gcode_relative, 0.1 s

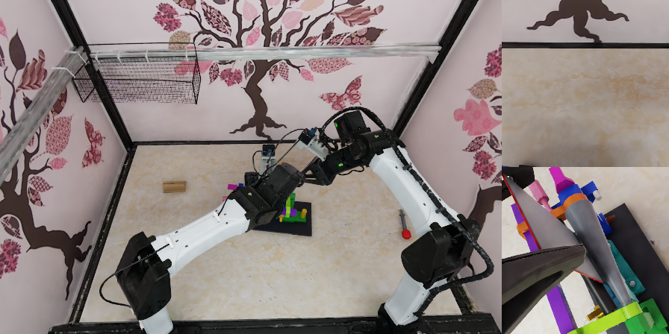R 355 -94 267, 15 70 -70, 81 -50 -32, 20. L 372 7 255, 88 -3 -48, -3 -100 1, 72. Camera -126 64 894, 64 -1 -77, -3 -100 0

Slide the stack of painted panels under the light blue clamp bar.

T1 G91 G1 X0.0 Y0.0 Z0.0 A0.0 B0.0 C0.0 S19.4
T2 G91 G1 X-0.1 Y0.2 Z-0.4 A0.0 B0.0 C0.0 S67.1
